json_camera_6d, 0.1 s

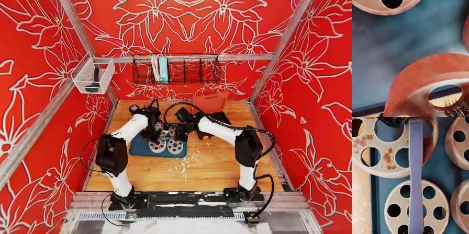R 0 129 852, -46 51 72, 11 -78 62, 12. L -141 148 873, 2 63 78, 92 29 -26, 41. Camera 865, -2 -64 -77
{"right": {"position": [0.000, 0.129, 0.852], "rotation": [-0.879, -0.369, -0.302, 0.113, -0.777, 0.619], "gripper": 0.012}, "left": {"position": [-0.141, 0.148, 0.873], "rotation": [0.393, -0.719, 0.573, 0.919, 0.292, -0.264], "gripper": 0.041}}

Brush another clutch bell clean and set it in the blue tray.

{"right": {"position": [0.022, 0.131, 0.865], "rotation": [-0.902, -0.352, -0.251, 0.122, -0.765, 0.633], "gripper": 0.000}, "left": {"position": [-0.141, 0.149, 0.873], "rotation": [0.379, -0.723, 0.577, 0.925, 0.281, -0.255], "gripper": 0.020}}
